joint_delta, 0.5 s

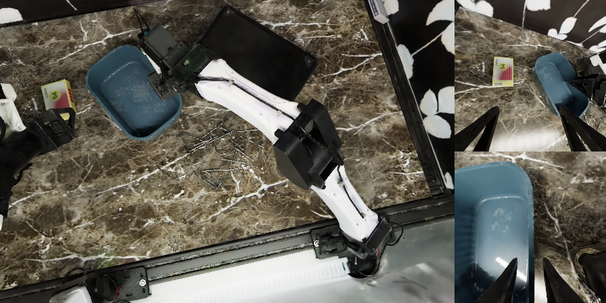R joints 38 142 125 -43 -3 12, 469 76 53, 36 35 -86, 48 -86 -15, 40. L joints 10 79 54 -22 19 -6, 379 311 154, 68 -21 -70, 3 -95 32, 92. Camera 126 -9 747, 19 -5 -98, -20 -98 1

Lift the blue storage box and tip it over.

R500501489520501497501 L514346393610609419501
